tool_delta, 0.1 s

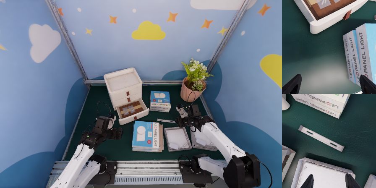R 288 765 405, -22 85 47, 94 4 35, 48. L -157 748 314, 32 81 49, 95 -26 -19, 92. Camera 897, 1 76 65, 100 -1 0

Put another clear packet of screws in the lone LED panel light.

R535484504494507503499 L500500500500500500501
